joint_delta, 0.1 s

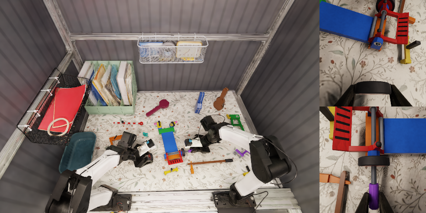R joints 18 94 53 -42 -32 -78, 243 -130 53, -8 53 -84, 99 16 0, 13. L joints -20 72 30 -23 36 38, 200 119 66, 12 -68 -72, -92 -34 17, 47. Camera -107 67 894, 63 -1 -78, -2 -100 0

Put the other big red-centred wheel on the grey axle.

R496500500500501499487 L512552459684578555455
